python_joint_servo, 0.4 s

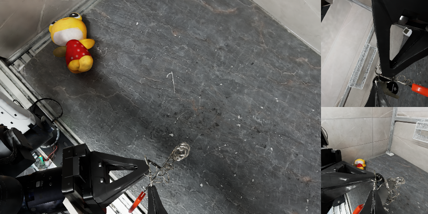R joints 78 49 57 -20 20 4, 120 -15 372, 52 83 -19, 85 -53 0, 1. L joints -95 54 47 10 -63 69, 130 28 372, 85 -53 0, -21 -35 -91, 2. Camera 145 -2 750, 19 18 -97, 70 -71 0
right.servo_j([1.365, 0.859, 1.002, -0.348, 0.346, 0.064])
right.gripper.move(0.001)
left.servo_j([-1.662, 0.936, 0.813, 0.182, -1.104, 1.206])
left.gripper.move(0.002)

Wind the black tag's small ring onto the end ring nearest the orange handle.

right.gripper.move(0.000)
left.servo_j([-1.666, 0.938, 0.813, 0.197, -1.087, 1.216])
left.gripper.move(0.000)
